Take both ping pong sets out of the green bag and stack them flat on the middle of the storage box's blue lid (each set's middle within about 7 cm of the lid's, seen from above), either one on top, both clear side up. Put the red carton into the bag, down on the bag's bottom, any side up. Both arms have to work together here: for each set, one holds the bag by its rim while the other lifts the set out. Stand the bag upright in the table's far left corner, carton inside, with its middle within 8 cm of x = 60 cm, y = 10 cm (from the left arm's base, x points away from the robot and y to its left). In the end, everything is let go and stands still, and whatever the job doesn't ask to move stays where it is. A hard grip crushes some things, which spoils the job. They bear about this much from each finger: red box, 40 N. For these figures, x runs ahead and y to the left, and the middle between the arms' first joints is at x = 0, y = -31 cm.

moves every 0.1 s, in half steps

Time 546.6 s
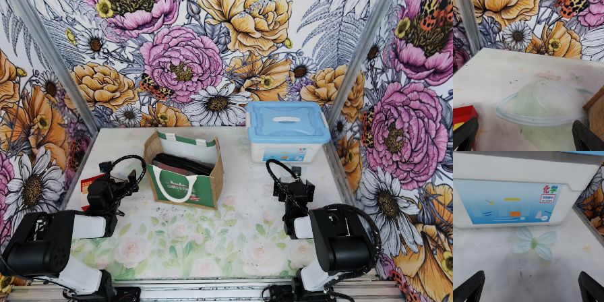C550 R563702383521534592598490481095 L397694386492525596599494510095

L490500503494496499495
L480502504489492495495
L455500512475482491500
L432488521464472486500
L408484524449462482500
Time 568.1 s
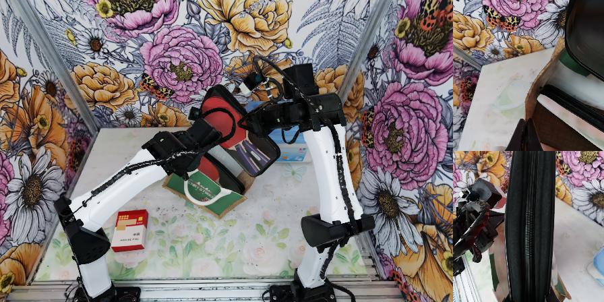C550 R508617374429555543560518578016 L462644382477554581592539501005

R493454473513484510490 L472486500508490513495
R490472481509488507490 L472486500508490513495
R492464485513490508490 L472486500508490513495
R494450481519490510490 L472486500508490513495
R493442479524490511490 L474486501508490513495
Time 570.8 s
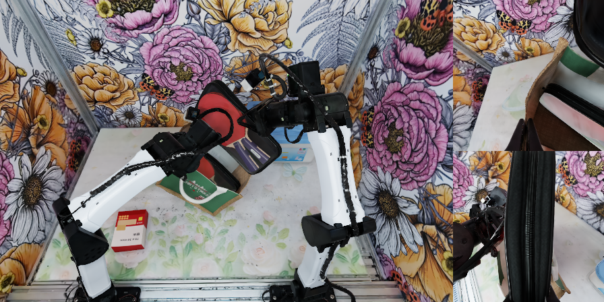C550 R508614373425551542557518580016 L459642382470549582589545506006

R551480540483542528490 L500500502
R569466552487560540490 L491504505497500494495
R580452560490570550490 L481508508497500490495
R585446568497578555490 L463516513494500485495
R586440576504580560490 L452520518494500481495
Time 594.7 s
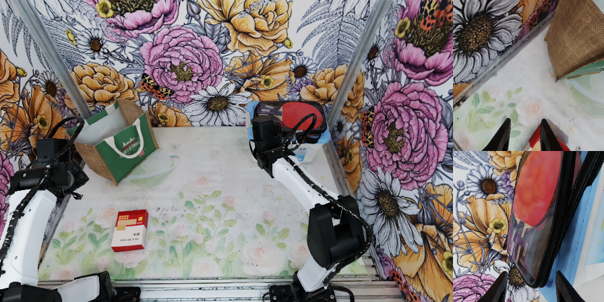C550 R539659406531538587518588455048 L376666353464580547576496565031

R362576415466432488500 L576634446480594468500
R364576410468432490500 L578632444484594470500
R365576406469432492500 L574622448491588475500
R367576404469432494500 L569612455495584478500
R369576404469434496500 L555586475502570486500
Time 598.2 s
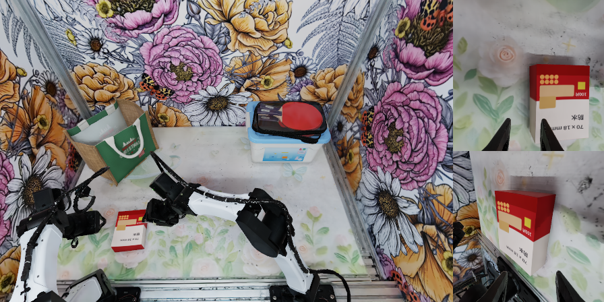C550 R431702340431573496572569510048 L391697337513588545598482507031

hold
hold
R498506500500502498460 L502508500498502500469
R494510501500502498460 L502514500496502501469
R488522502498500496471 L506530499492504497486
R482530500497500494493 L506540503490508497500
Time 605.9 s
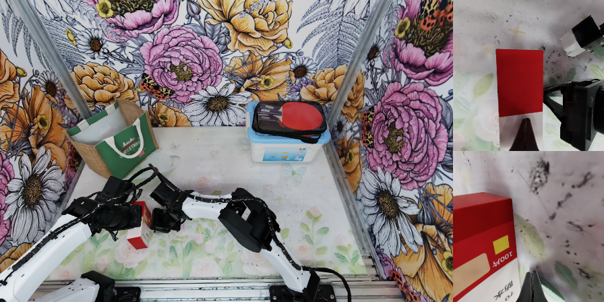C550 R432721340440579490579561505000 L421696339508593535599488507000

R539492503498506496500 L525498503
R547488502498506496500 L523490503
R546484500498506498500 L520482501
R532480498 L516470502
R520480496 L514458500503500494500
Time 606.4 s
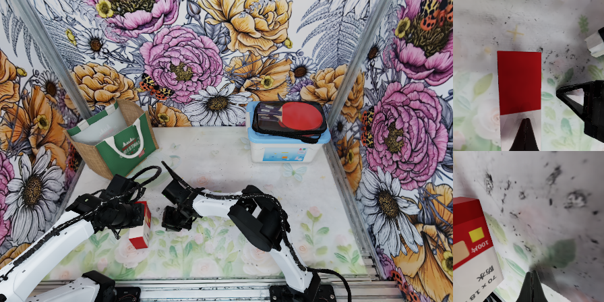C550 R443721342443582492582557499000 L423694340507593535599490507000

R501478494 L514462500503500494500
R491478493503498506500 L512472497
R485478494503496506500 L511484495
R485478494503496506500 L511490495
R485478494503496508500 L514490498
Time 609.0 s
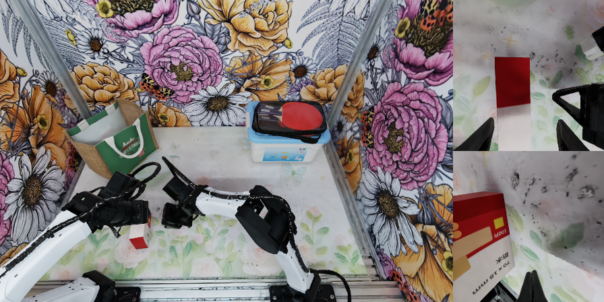C550 R443712342439579493579561503000 L425689340507592540599490506072

R545442502500496500500 L479506511516490518520
R550450500500496498500 L477506513514488518500
R550456496498494496500 L477506513514488518500
R550462494496494497500 L479510511512490515500
R548468494495494495500 L483518506509492511500
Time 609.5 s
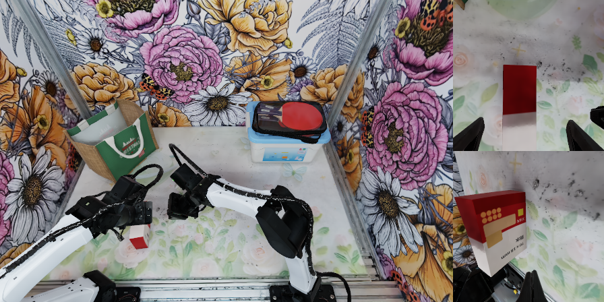C550 R449698343436577494576564507000 L424690342498588547600497509083

R537480493495496495500 L484536504505492509500
R528490494495498495500 L488548503505494505500
R515500494495498495500 L490556503502494504500
R512504497496500497500 L493558505504496503500
R510504499 L495542509504496501500
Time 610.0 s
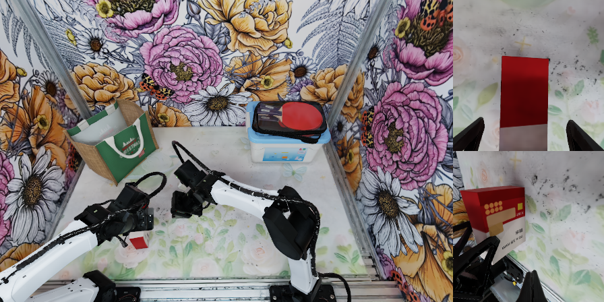C550 R452696342437577492577564508000 L422700341495588547599500510083

R510504501 L495532511506496501500
R510504501 L497516510504496501500
R508504501 L495512507
R506504499 L493510505
R504502498 L492510501
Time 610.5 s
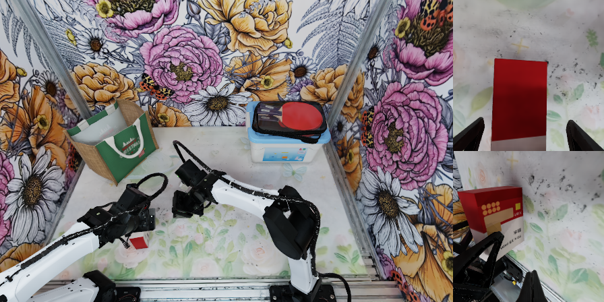C550 R453696343438578492577563507000 L423701342497587549599498510083

L490510499499498506500
L490512499499496506500
L490510497
L494508499
L496502499
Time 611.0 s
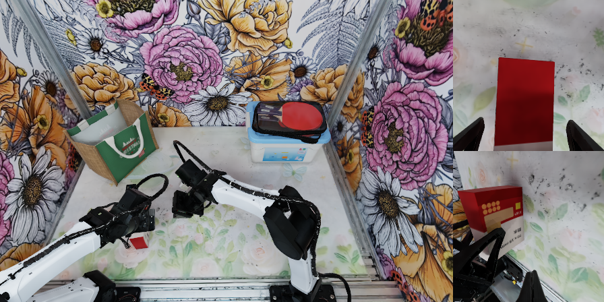C550 R453696343438578492577563507000 L422703342494587549599500512083

hold
hold
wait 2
L502500500500502500495
L502500500500502500495
L502500500500502500493
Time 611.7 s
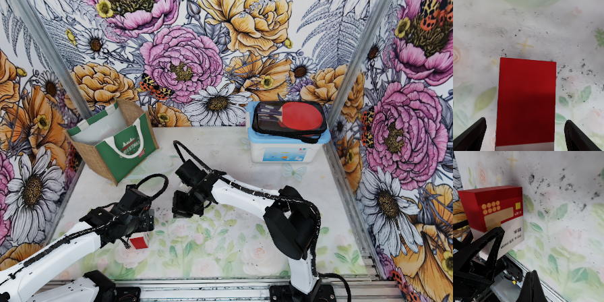C550 R453696343438578492577563507000 L422703342493587549599501512078

L502500500500502500493
L500500500500502500493
L500500500500500500493
L500498500500500498493
L500498500500500498493
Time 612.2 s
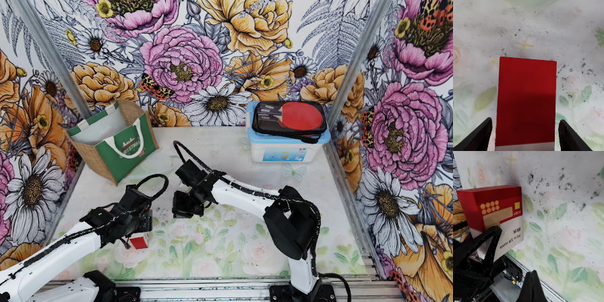C550 R453696342438578492578563507000 L422703342493587549599501512066

L502498500500500498493
L502498500500500498493
L502498500500500498493
L502498500500500498493
L502498500500502500493
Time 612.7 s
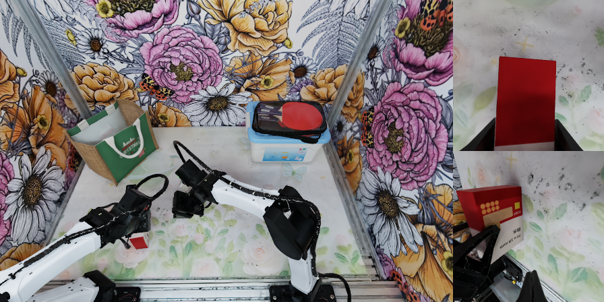C550 R453696342438578492578563507000 L422703342494587548599501512054

L502498500500500500493
L500498500500500500493
L500498500500500500493
L500498500500500500493
L500498500500500500493
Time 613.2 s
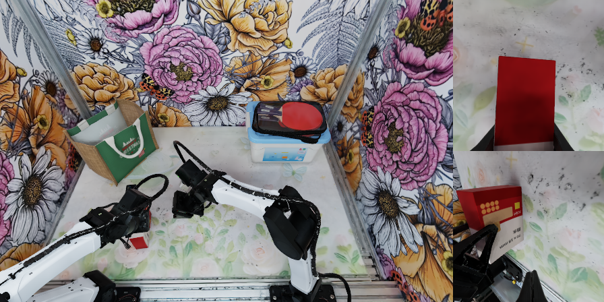C550 R453696342438578492578563507000 L422703342494587548599500512043

L500498500500500500493
L500498500500500500493
L500498500500500500493
L500498500500500500495
L500498500500500500495
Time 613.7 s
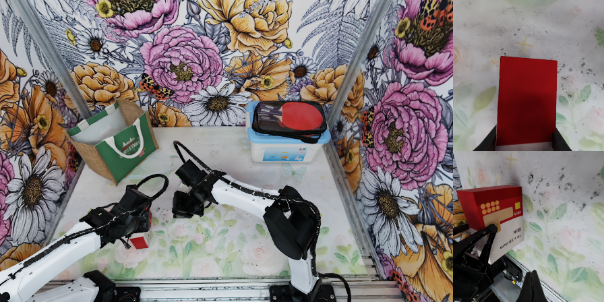C550 R453696342438578492578563507000 L422703342494587548599500512041

L500496502500500500506
L500494502
L501478504502502498500
L499462508
L497426525505506495500
L493398541509510493500
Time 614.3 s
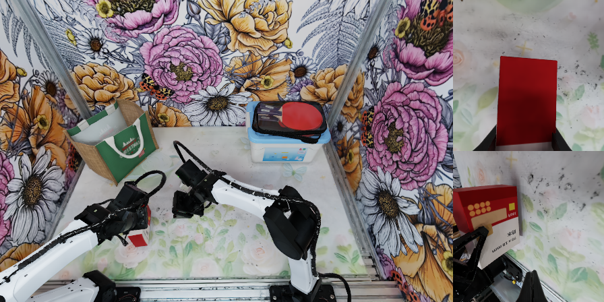C550 R453696342438578492578563507000 L422696344496587549599498511041

L485374558513516490500
L482366565515524488500
L479368569515530490500
L481374571517536492500
L481378573520542496500
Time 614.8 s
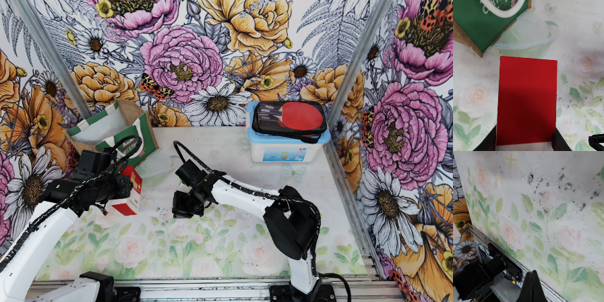C550 R453696342438578492578563507000 L414668358506580560599489504041

L481376575524544497500
L478374581528544496500
L475372586532544498500
L469378591536546497500
L466382595538546499500
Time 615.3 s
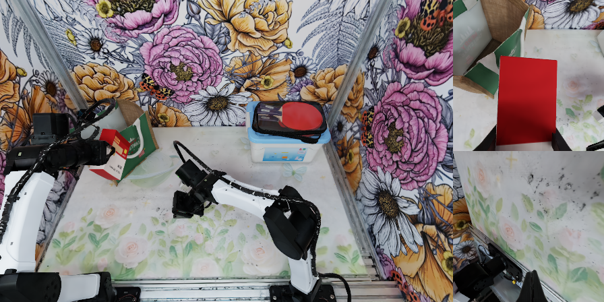C550 R453696342438578492578563507000 L404643375519568571598489484041

L463394604540548499500
L460402612542548499500
L455424621542548497500
L450440627542546495500
L448470634541546493500
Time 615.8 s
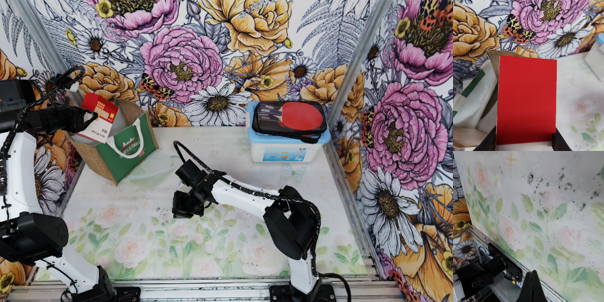C550 R453696342438578492578563507000 L390628398535552578593493463041

L449488638543544490500
L458508626541540491500
L464514617541536491500
L479506585535530493500
L488492562534524496500
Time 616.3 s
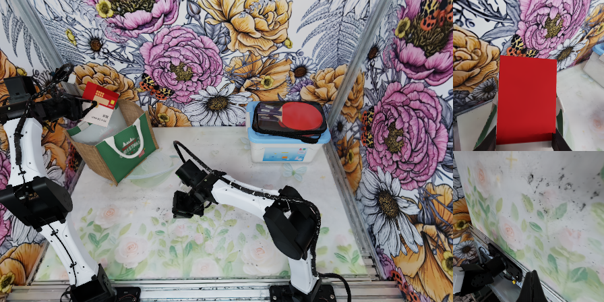C550 R453696342438578492578563507000 L380636421551538577585492448041

L498478533528518500500
L502472516524514501500
L501474510520510501500
L499480510516510502500
L499486508512508500500
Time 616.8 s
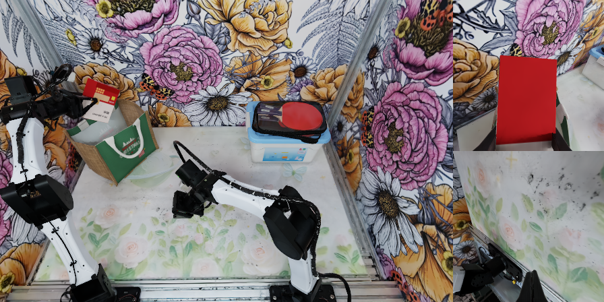C550 R453696342438578492578563507000 L381634423554532578583496444041

L499488508512508500500
L497496506508506501500
L497504506504504501500
L497508506
L499504504
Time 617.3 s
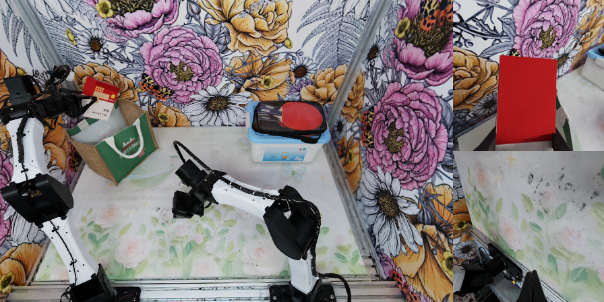C550 R453696342438578492578563507000 L380634424556530577581498441041

hold
L502494498
L502496498
hold
hold
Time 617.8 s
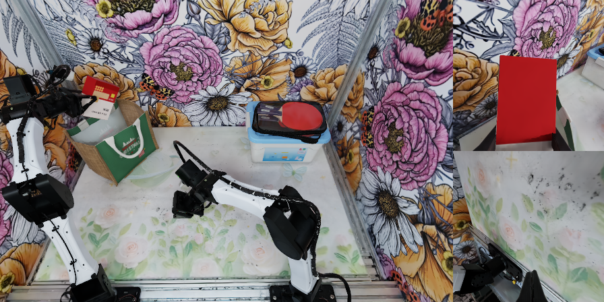C550 R453696342438578492577563507000 L380633424556529577581499441041

hold
hold
hold
hold
hold
hold
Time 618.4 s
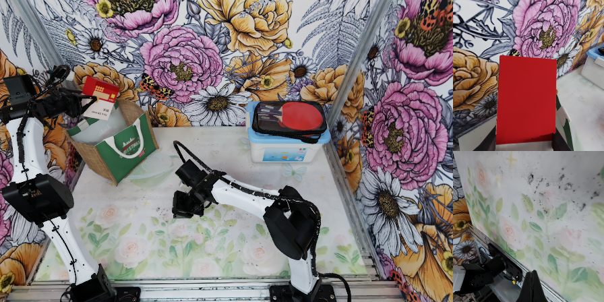C550 R453696342438578492577563507000 L380633424557530577581498441041

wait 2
L500508500
L500516502496498502500
L502540504489498507500
L504558503485498512500
L503586508478496517500
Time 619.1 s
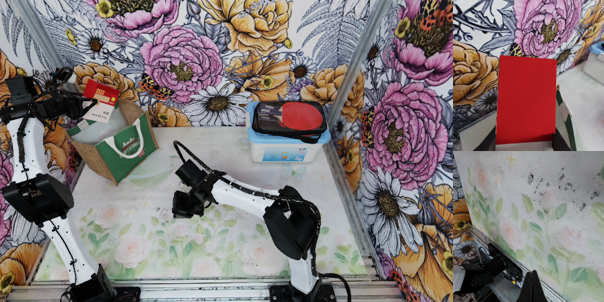C550 R453696342438578492577563507000 L380637424555534577582499442041

L505610511472496520500
L508632515466496520500
L506646515462494519500
L504650516460494519500
L502646514460492521500
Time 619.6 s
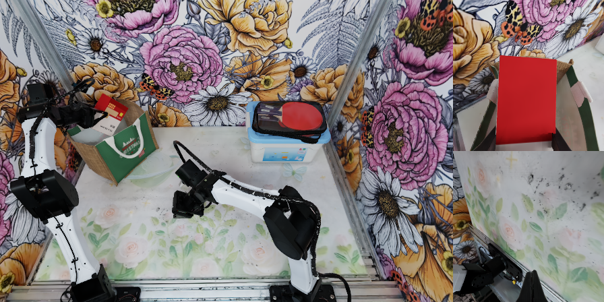C550 R453696342438578492577563507000 L382655426548552571583500444041

L504640514460490521500
L503636512461490523500
L505634511461486523500
L503634512458484521500
L503624512462480521500
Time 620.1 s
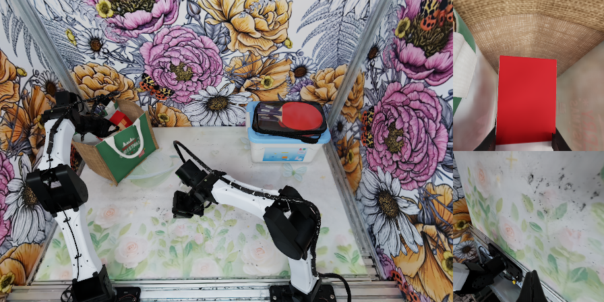C550 R453696342438578492577563507000 L384677429537572559585499448041

L502616512464476519500
L499602510470470514500
L499594508473468511500
L497584508477468509500
L497582510479470507500
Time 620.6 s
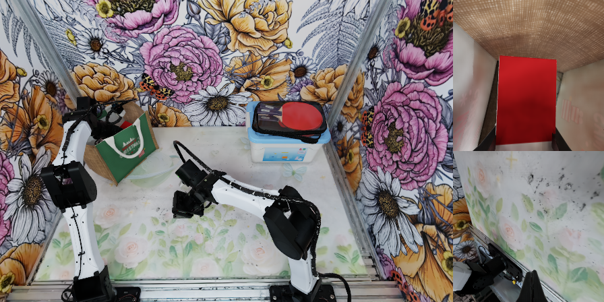C550 R453696342438578492577563507000 L386692431523583551592499460041

L495576511483472506500
L497570508485474506500
L497552506489480505500
L497542504490484503500
L496536502492488501500
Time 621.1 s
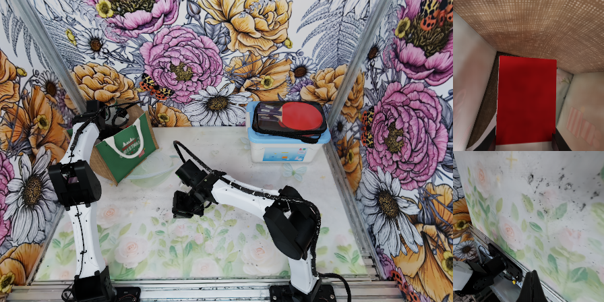C550 R453696342438578492577563507000 L386699432516586548595499469041

L496530501494490501500
L496522501496492501500
L498518502496494502500
L498518500496496502500
L500518500
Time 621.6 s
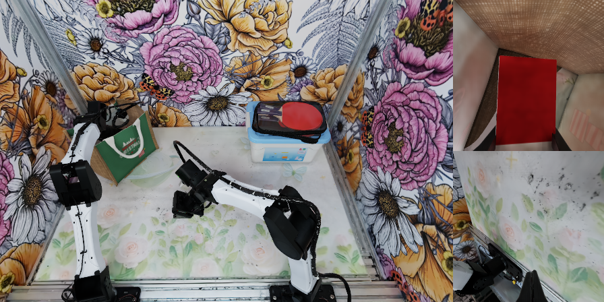C550 R453696342438578492577563507000 L386701432514587547596500472041

L502516500
L502514500
L502512498
L500510498
L499506496
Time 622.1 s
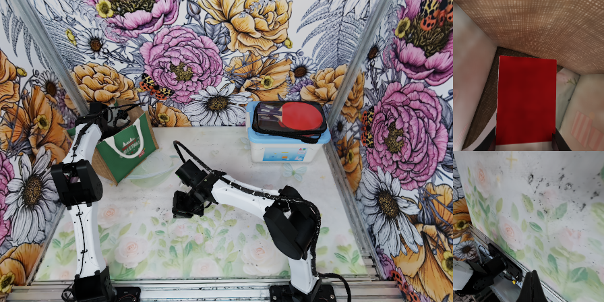C550 R453696342438578492577563507000 L386702433514587547596500472041

hold
hold
hold
hold
L499500496498500498515
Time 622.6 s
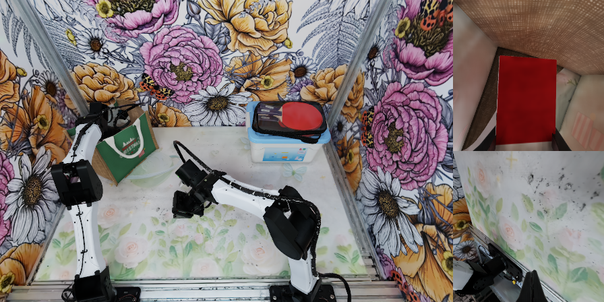C550 R453696342438578492577563507000 L386702433514587547596500472043

L499500496498500500515
L500500498498500500511
hold
hold
hold
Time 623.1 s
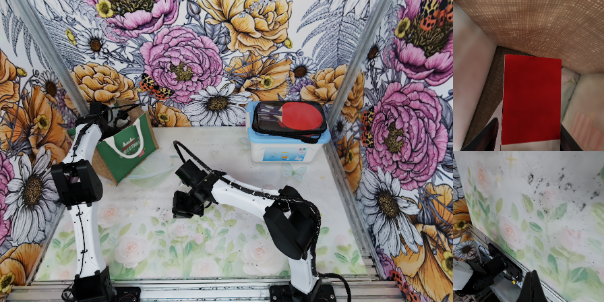C550 R453696342438578492577563507000 L386703432514588546596500472055

L500496500
L498494500
L498484500506504499500
L496474499508508497500
L495452493514518496500
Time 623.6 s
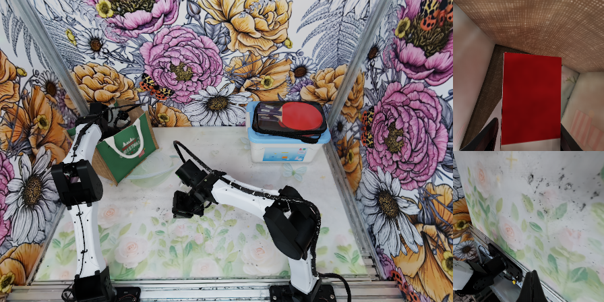C550 R453696342438578492577563507000 L386703432515588546596499471055

L495426491519526494500
L488394483527532491500
L485360480535536488500
L489328477544536484500
L493308479552534481500
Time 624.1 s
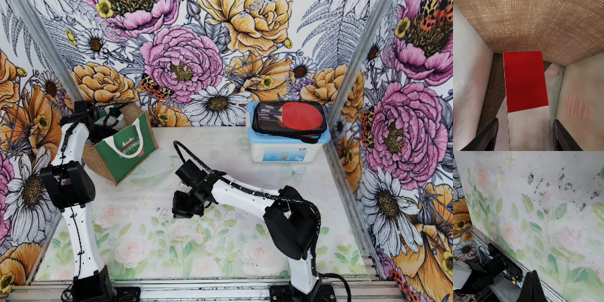C550 R453696342438578492577563507000 L383693429529581551590495456055

L499302478556528479500
L505304477556524477500
L509312479554522477500
L512322480551520475500
L510336483548516478500
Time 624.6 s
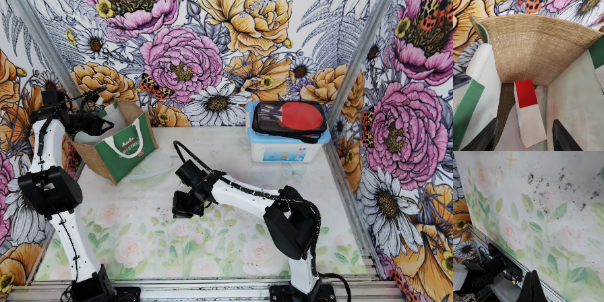C550 R453696342438578492577563507000 L380667427545561565585495447055

L506338483548514480500
L508352483542510485500
L510364485537508489500
L510390487530506494500
L510412487524506497500
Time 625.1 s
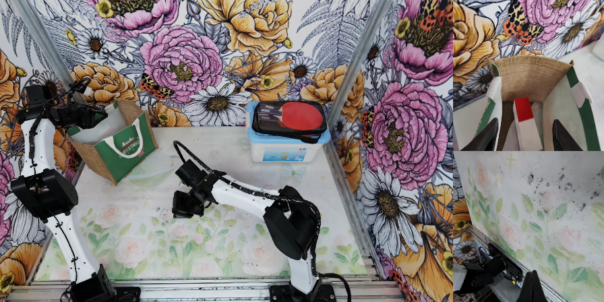C550 R453696342438578492577563507000 L380654426552548571583494444055

L508428487520504497500
L506432485518504500500
L504434485518502500500
L504436485516502502500
L504444485514502502500
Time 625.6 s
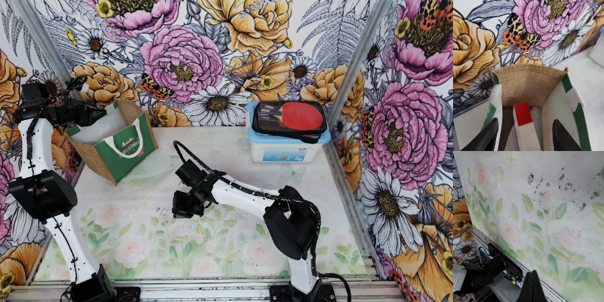C550 R453696342438578492577563507000 L381648425553543573582497443055

L503464492510502501500
L502490498
L498508502
L497518504
L498516502
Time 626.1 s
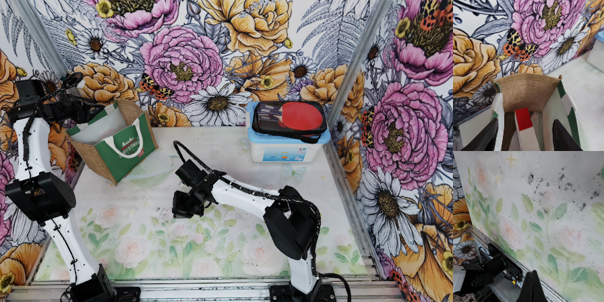C550 R453696342438578492577563507000 L381643424553540575581500442055

L498514502
L498514502
L498510502
L498510502
L498508502
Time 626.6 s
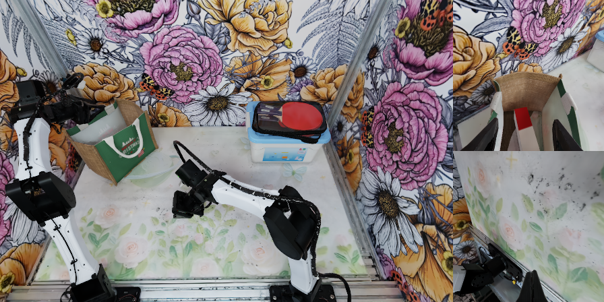C550 R453696342438578492577563507000 L381644424553540574581499442055

L498506502
L498506502
L498506502
L498506502
L498506502
L498506502
L498506502
L498506502
L498506502
L498506502
L498504502
L498504502
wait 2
L500494498
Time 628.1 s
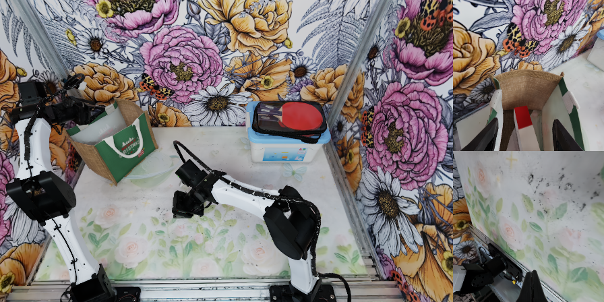C550 R453696342438578492577563507000 L381646425553541574582498442055

L502492498
L502492498
L502492498
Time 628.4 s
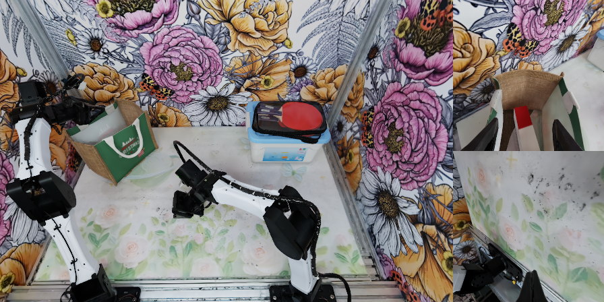C550 R453696342438578492577563507000 L381646425553541574582498442055

done
